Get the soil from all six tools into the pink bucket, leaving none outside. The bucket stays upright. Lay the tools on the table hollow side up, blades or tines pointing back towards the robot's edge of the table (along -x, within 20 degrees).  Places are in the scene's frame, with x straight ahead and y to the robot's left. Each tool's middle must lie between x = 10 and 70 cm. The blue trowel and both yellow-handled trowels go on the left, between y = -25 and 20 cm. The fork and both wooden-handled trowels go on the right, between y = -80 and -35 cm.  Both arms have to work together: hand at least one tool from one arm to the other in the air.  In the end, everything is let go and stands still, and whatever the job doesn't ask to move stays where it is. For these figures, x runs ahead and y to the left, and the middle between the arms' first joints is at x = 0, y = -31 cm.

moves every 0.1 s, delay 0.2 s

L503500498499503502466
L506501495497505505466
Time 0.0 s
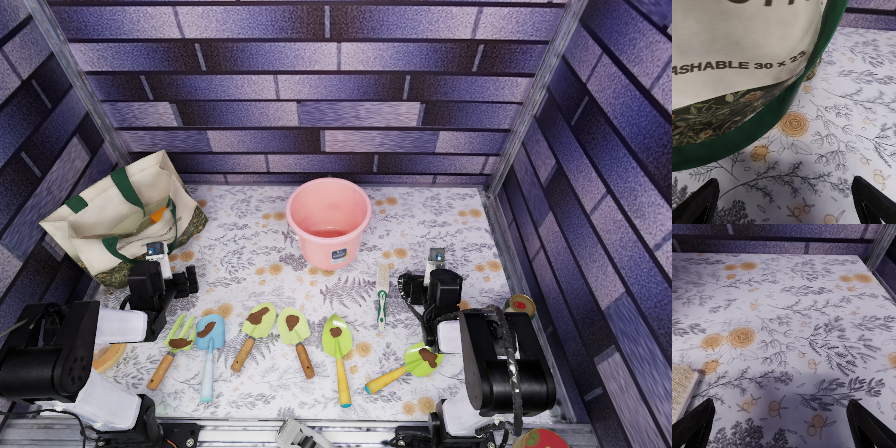C551 R558709378507546588600499492094 L394709382485549586599500517094

L510501491495509508482
L513501487494512511500
L518498483493516514500
L523498480493519516500
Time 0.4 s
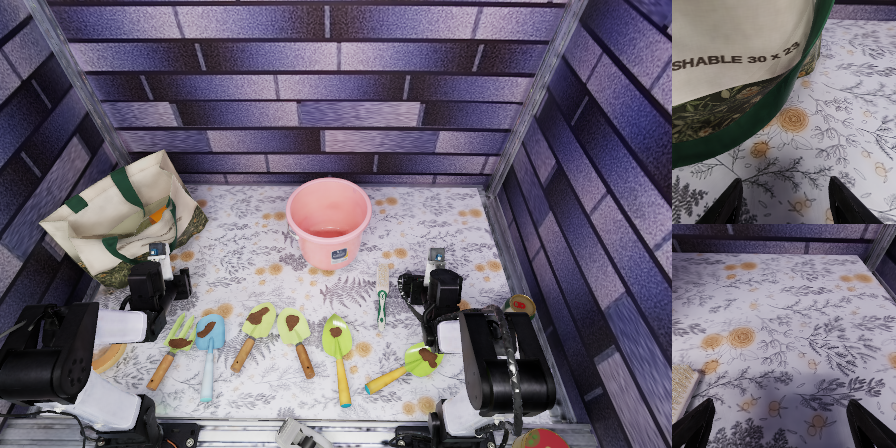C551 R558709378507546588600499492094 L395709380486551585599504514061

L525497478492522518500
L526498477492523518500
L525499477492523518500
L525501475492523518500
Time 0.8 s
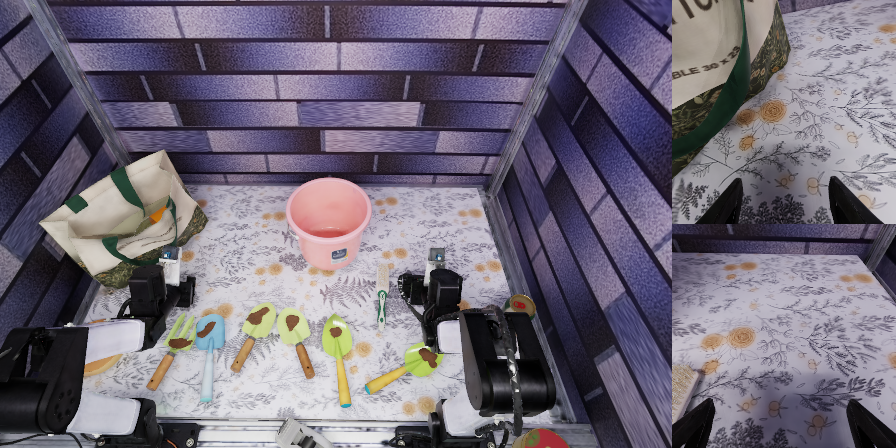C551 R558709378507546588600499492094 L401707376493553585598519496061

L524503474491523519500
L524503474491523519500
L523503474491523519500
L522503474492523518500
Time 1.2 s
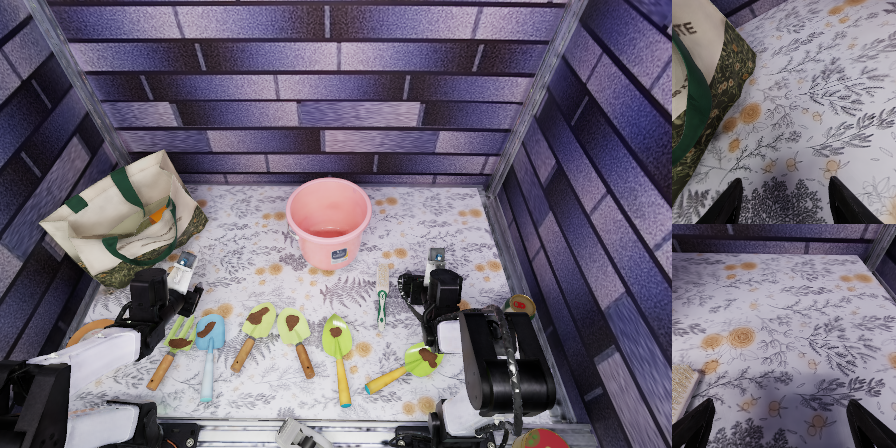C551 R558709378507546588600499492094 L409704370502556583590534474061

L520501474492523518500
L520499475493523518500
L519497476493523518500
L519495477494523517500
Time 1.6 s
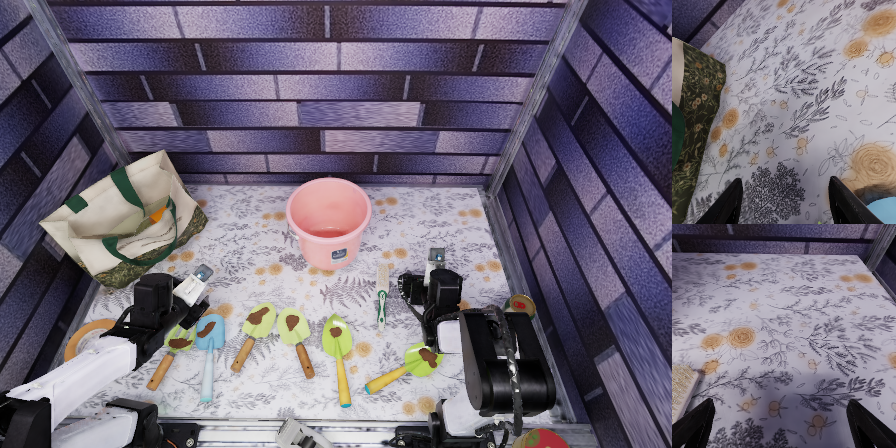C551 R558709378507546588600499492094 L415705362509562578575547453061

L518493478495523517500
L517494477495523517500
L515494476495524517500
L513494476495523517500
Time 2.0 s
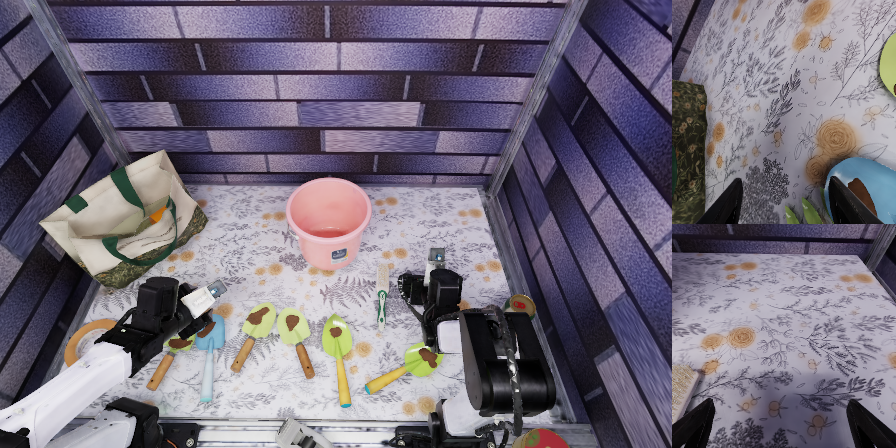C551 R558709378507546588600499492094 L421704355515568571554555436061

L512494476495523517500
L512494475495524517500
L510495475495523517500
L508495475495523517500
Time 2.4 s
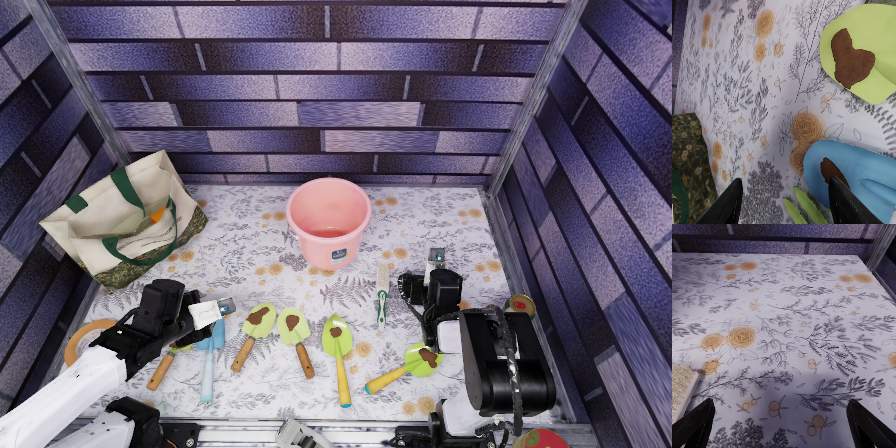C551 R558709378507546588600499492094 L425703348519574565529559424061

L507495475496523517500
L505495476496523518500
L504496476497523518500
L502497476496522518500
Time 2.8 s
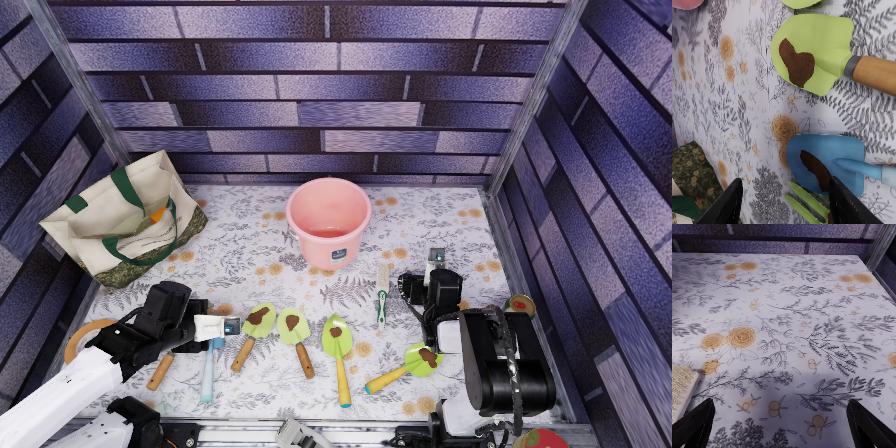C551 R558709378507546588600499492094 L429702340522580555497557418061

L501497476496522517500
L500497476496522517500
L499497476496522517500
L499498476496523517500
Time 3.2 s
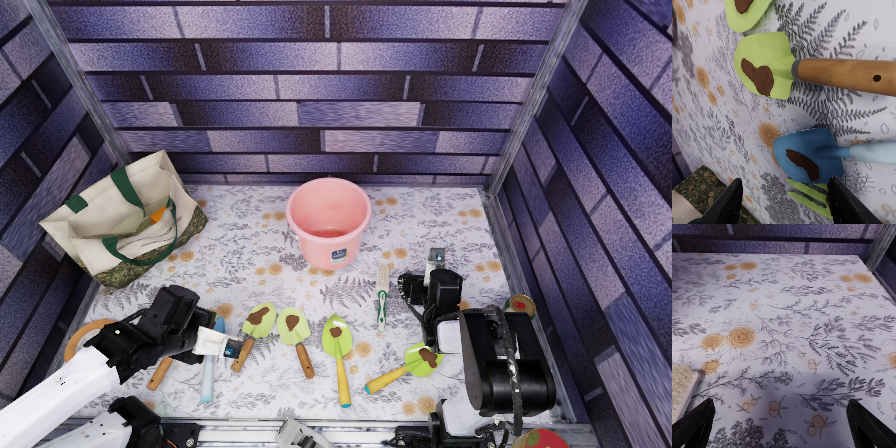C551 R558709378507546588600499492094 L431702333520585548470552420061

L497498475496522517500
L497499475496522517500
L495499474495522518500
L494499474495522518500
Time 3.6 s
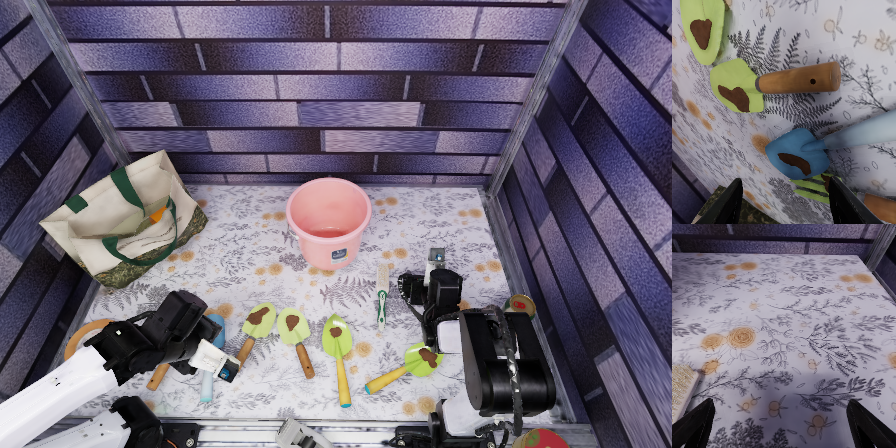C551 R558709378507546588600499492094 L432701327518590541445543429061

L492498474494522517500
L491498474494522517500
L490498474494522518500
L489497473494522518500
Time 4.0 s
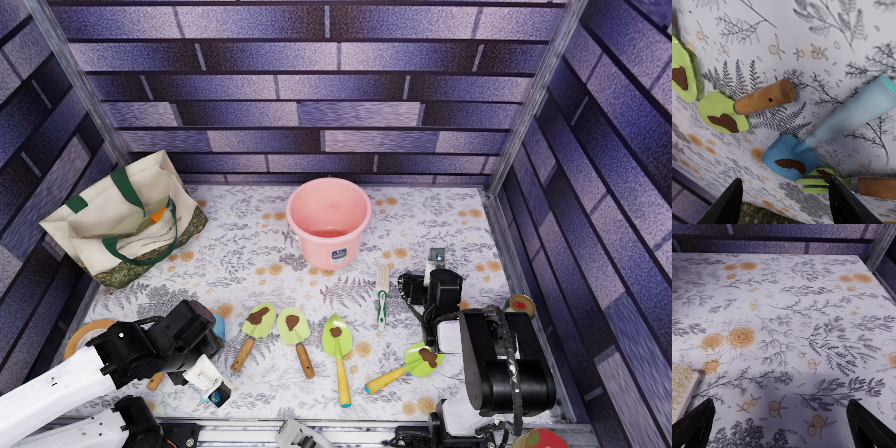C551 R558709378507546588600499492094 L432701321514593535426533441061

L488496474494522518500
L487496475495521517500
L488497482496516513500
L487498484497514512500
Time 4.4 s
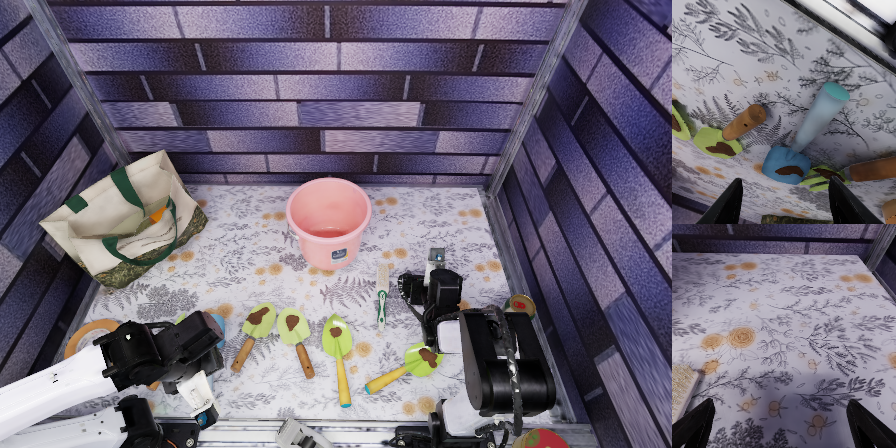C551 R558709378507546588600499492094 L431701313508596528411519459061

L488498486497513511500
L489497486497512510500
L490499489497510509500
L489502491498508508500
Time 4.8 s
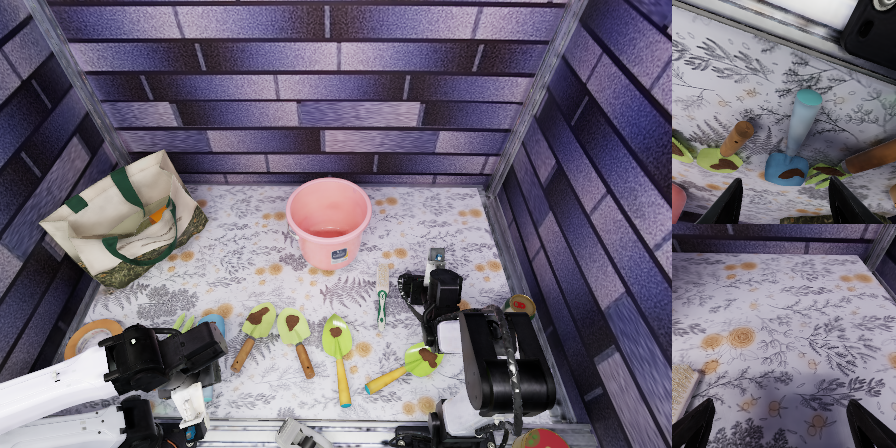C551 R558709378507546588600499492094 L430701309502597525404509475061

L489504492498507508500
L489506491498507508500
L488507492498505508500
L487506493498503507500
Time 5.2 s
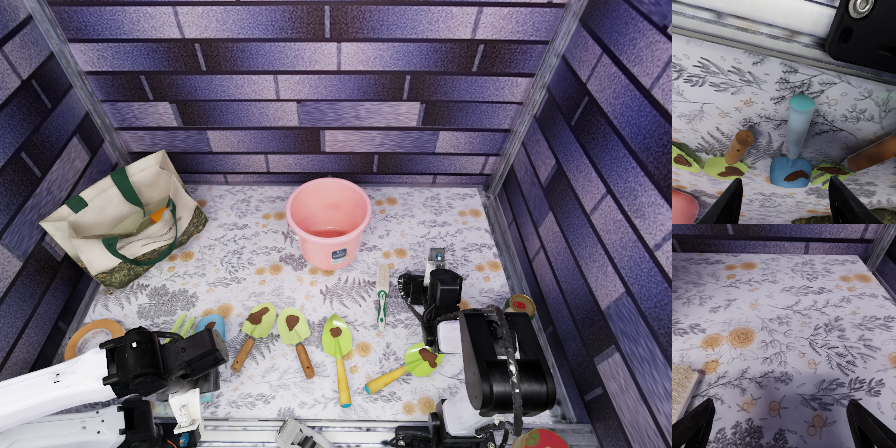C551 R558709378507546588600499492094 L430701308502597525402506482061

L488504495498502506500
L489503496498501505500
L489503496498501506500
L489503495498501505500
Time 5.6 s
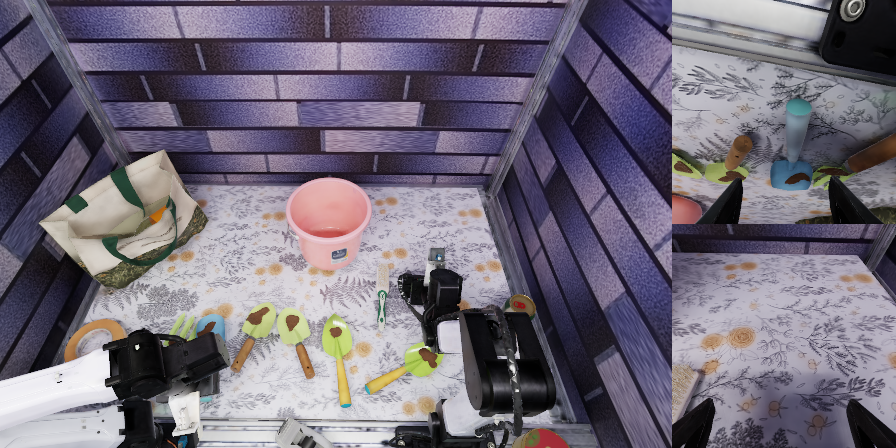C551 R558709378507546588600499492094 L430702307501597525401505483061

L490503496498501505500
L492502497498501504500
L495501498
L498500499
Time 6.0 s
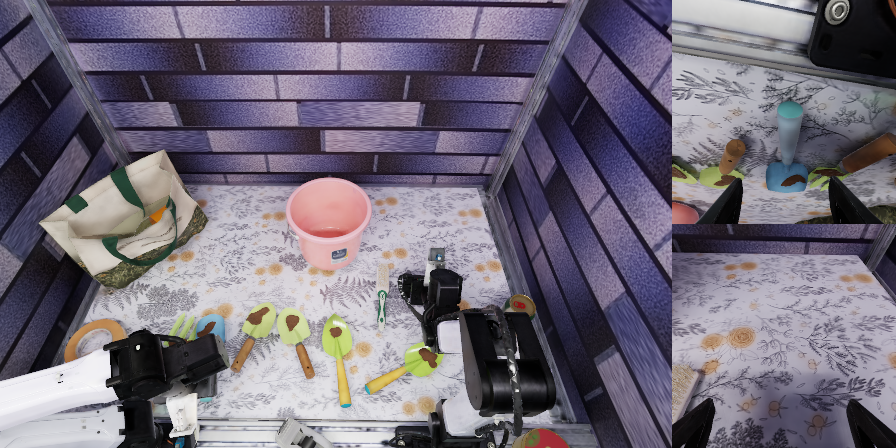C551 R558709378507546588600499492094 L428703306498597523401501484061

hold
hold
hold
hold
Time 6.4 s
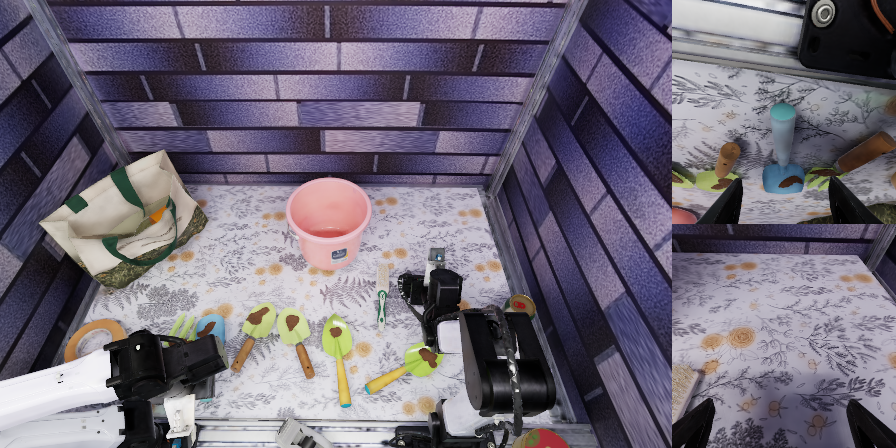C551 R558709378507546588600499492094 L427703306496597523401499486061

L505506502501499498500
L509513505502499496500
L510523506502499496500
L511527508503499495500
L509527507502499496500
L508523507502499496500
L507519507502499496500
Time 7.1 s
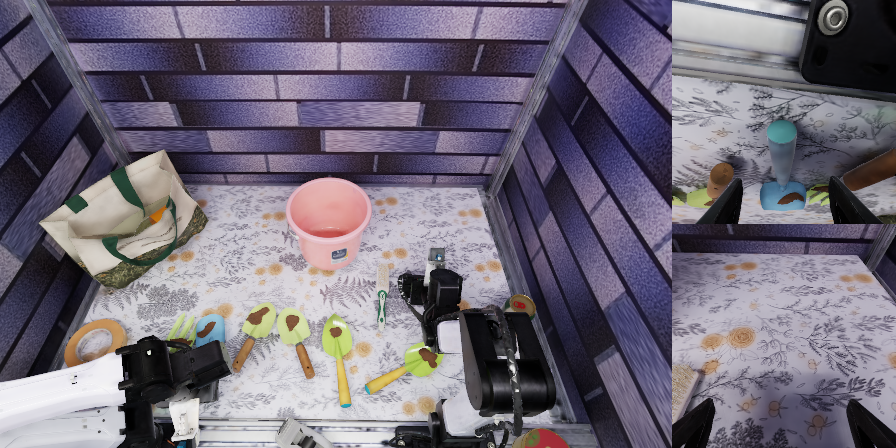C551 R558709378507546588600499492094 L427712306495597522401498485061

L507515506502499496500
L506512506502499497500
L506510505502499497500
L505509505501499497500
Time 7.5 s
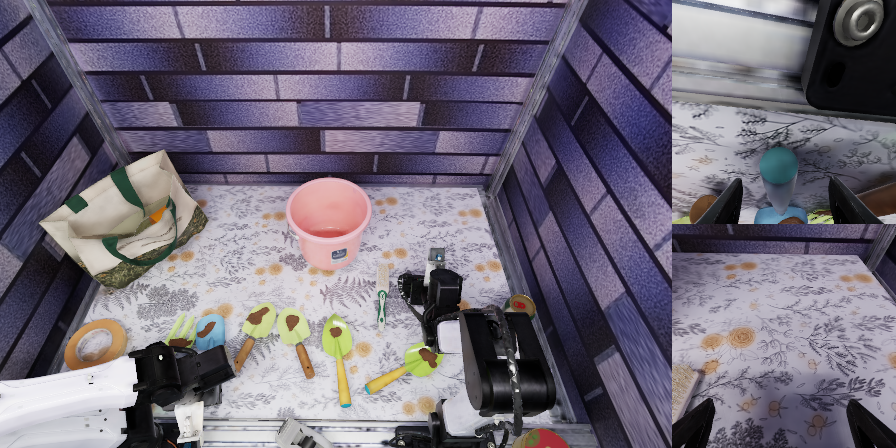C551 R558709378507546588600499492094 L426717306494597522401497485061

L503509504
L503508504
L503506503
L504503503501499498488
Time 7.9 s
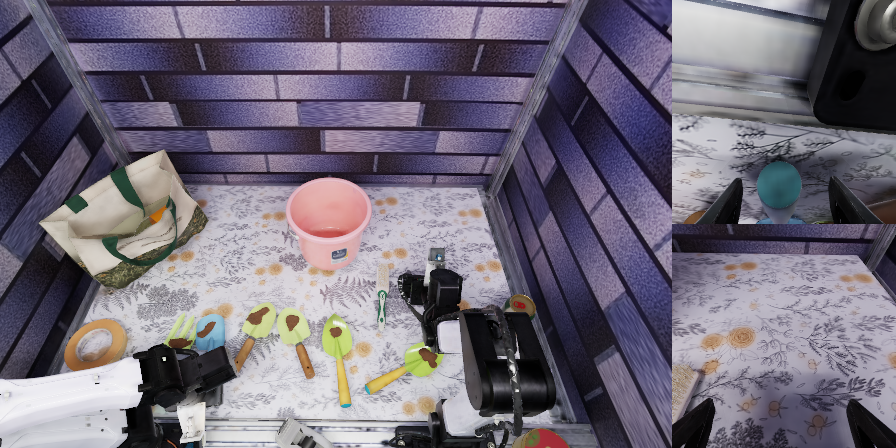C551 R558709378507546588600499492094 L426721307494597522401497484061

L505501504501499498488
L504501503501499498493
L504500503
L504500503
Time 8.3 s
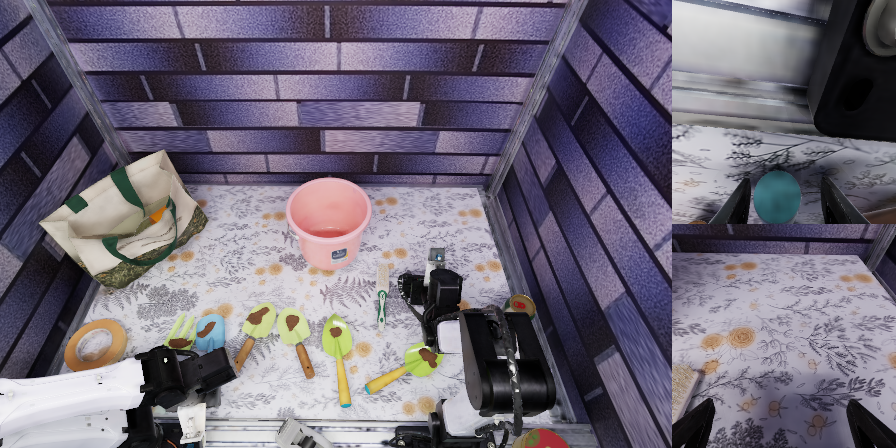C551 R558709378507546588600499492094 L426722307494597522401497485049

L503500502
L502499502501499499487
L501498501501500500487
L500498500500500500460
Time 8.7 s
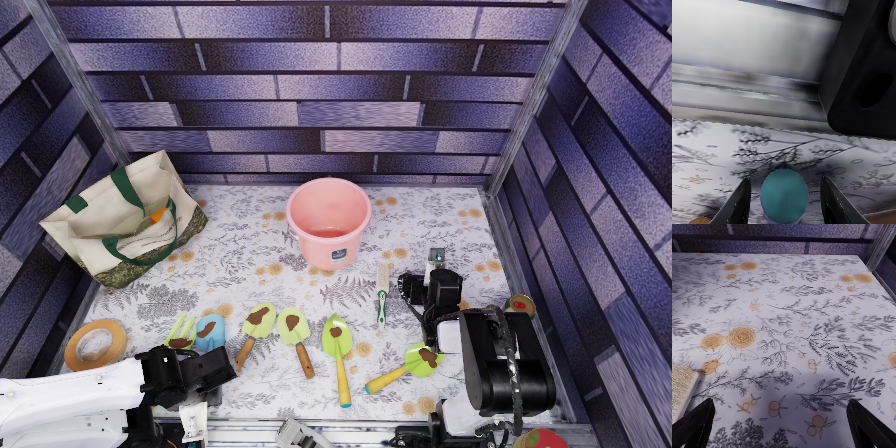C551 R558709378507546588600499492094 L427721307496597523401499484043

L500498500500500500464
L500498500500500500477
L500498500500500500477
L500498500500500500477
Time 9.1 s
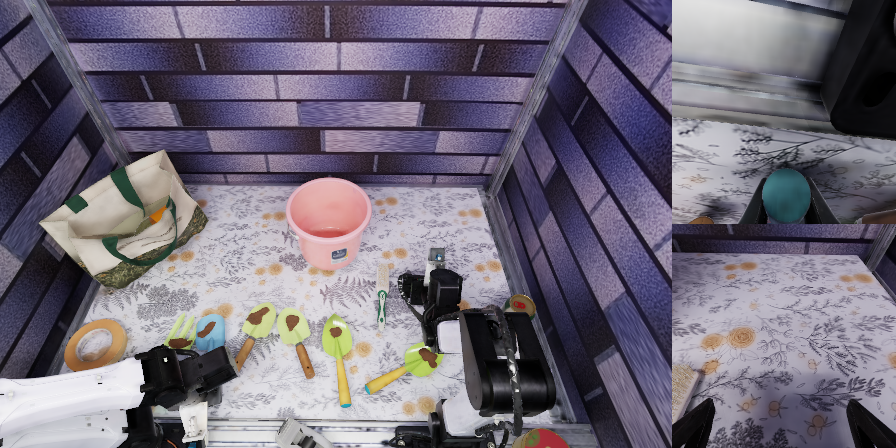C551 R558709378507546588600499492094 L427721307496597523401499484024

hold
hold
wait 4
L502499501
L502499501
